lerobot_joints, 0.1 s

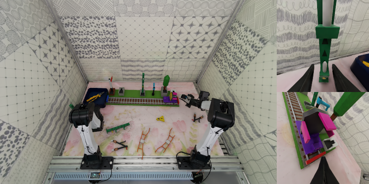R joints -19 115 63 5 -51 -77, 468 -324 72, 65 60 -46, 75 -42 51, 0. L joints 7 119 27 77 -67 -13, 309 499 72, 26 96 -12, 97 -26 0, 46. Camera -135 44 878, 64 0 -76, 0 -100 0
{"right_j1.pos": -19.2, "right_j2.pos": 115.3, "right_j3.pos": 62.5, "right_j4.pos": 5.2, "right_j5.pos": -51.2, "right_j6.pos": -76.7, "right_grip.pos": 0, "left_j1.pos": 6.7, "left_j2.pos": 118.7, "left_j3.pos": 26.6, "left_j4.pos": 77.4, "left_j5.pos": -67.0, "left_j6.pos": -13.3, "left_grip.pos": 50}

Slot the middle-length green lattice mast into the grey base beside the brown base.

{"right_j1.pos": -19.2, "right_j2.pos": 115.3, "right_j3.pos": 62.5, "right_j4.pos": 5.2, "right_j5.pos": -51.2, "right_j6.pos": -76.7, "right_grip.pos": 0, "left_j1.pos": 8.2, "left_j2.pos": 119.9, "left_j3.pos": 27.0, "left_j4.pos": 79.9, "left_j5.pos": -64.2, "left_j6.pos": -11.2, "left_grip.pos": 50}
